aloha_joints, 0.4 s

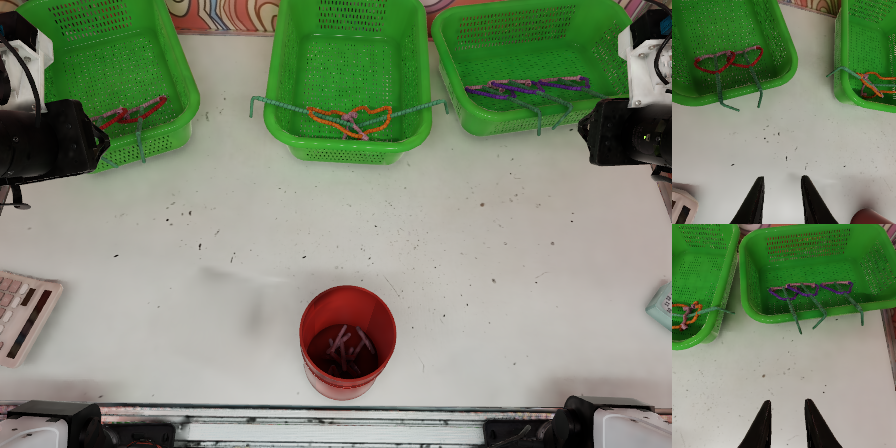R joints -3 71 71 -48 -3 -5, 340 -315 249, 68 3 -73, 5 -100 1, 24. L joints -4 67 75 -60 5 -13, 301 269 260, 61 -13 -79, 6 -98 21, 24. Camera -16 15 690, 45 -3 -89, -1 -100 3
[-0.072, 1.175, 1.305, -1.040, 0.087, -0.223, 0.27, -0.047, 1.234, 1.246, -0.846, -0.056, -0.090, 0.26]

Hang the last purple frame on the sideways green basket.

[-0.027, 1.148, 1.262, -0.980, 0.013, -0.053, 0.27, -0.009, 1.165, 1.264, -0.956, 0.005, -0.023, 0.27]
